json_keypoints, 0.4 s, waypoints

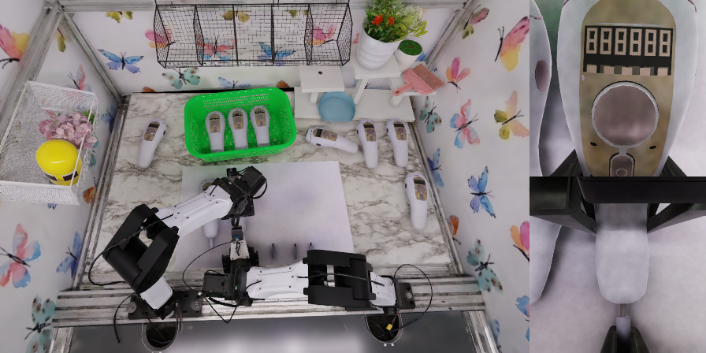R 162 95 16, 81 6 -59, 7 -100 0, 9. L 270 104 35, 24 4 -97, 12 -99 -1, 52. Camera -39 40 894, 44 -3 -90, -3 -100 2
{"right": {"points": [65.4, 87.2, 86.9, 161.1, 109.2, 16.3, 163.3, 80.1, 16.2]}, "left": {"points": [241.0, 99.1, 151.1, 274.0, 67.9, 34.3, 265.5, 139.5, 35.0]}}

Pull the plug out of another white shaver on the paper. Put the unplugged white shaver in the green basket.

{"right": {"points": [50.8, 84.9, 87.6, 147.3, 102.3, 17.6, 149.0, 82.4, 17.9]}, "left": {"points": [244.1, 98.1, 150.0, 274.8, 86.7, 33.5, 271.1, 118.6, 33.8]}}
